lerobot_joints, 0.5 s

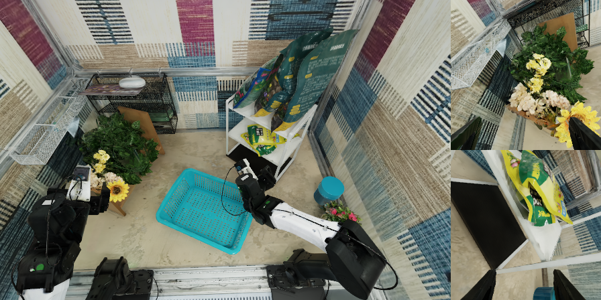R joints 39 73 36 5 57 -25, 335 -212 193, 89 -34 -31, 1 -66 75, 62. L joints 2 28 54 -42 -16 23, 213 354 348, 91 30 -30, 14 -88 -46, 94. Camera -105 -58 893, 62 -1 -78, -3 -100 -1
{"right_j1.pos": 39.4, "right_j2.pos": 72.5, "right_j3.pos": 35.9, "right_j4.pos": 5.3, "right_j5.pos": 56.7, "right_j6.pos": -24.8, "right_grip.pos": 66, "left_j1.pos": 1.6, "left_j2.pos": 28.3, "left_j3.pos": 53.9, "left_j4.pos": -42.4, "left_j5.pos": -15.7, "left_j6.pos": 23.5, "left_grip.pos": 100}

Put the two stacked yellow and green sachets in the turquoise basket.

{"right_j1.pos": 44.6, "right_j2.pos": 89.9, "right_j3.pos": 58.6, "right_j4.pos": -17.8, "right_j5.pos": 70.2, "right_j6.pos": -31.7, "right_grip.pos": 50, "left_j1.pos": 3.4, "left_j2.pos": 27.4, "left_j3.pos": 53.6, "left_j4.pos": -41.9, "left_j5.pos": -12.4, "left_j6.pos": 25.8, "left_grip.pos": 100}
